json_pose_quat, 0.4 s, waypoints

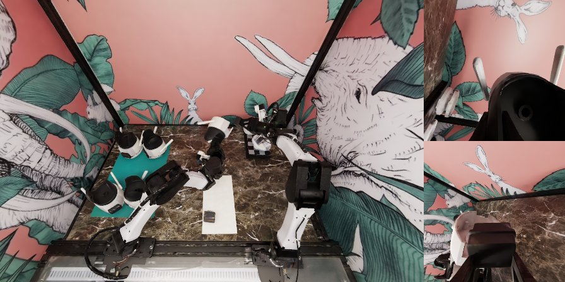R 530 -166 235, 51 80 -31, 38 -54 -75, 41. L 473 -36 143, 100 3 9, -9 42 90, 17. Camera -56 -34 795, 64 3 -77, 6 -100 1
{"right": {"position": [0.530, -0.166, 0.235], "rotation": [0.480, -0.809, -0.034, -0.338], "gripper": 0.041}, "left": {"position": [0.473, -0.036, 0.143], "rotation": [0.617, 0.356, 0.572, 0.406], "gripper": 0.017}}

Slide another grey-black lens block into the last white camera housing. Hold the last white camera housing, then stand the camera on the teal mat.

{"right": {"position": [0.531, -0.164, 0.240], "rotation": [0.484, -0.804, -0.041, -0.342], "gripper": 0.000}, "left": {"position": [0.475, -0.038, 0.147], "rotation": [0.624, 0.355, 0.568, 0.402], "gripper": 0.000}}
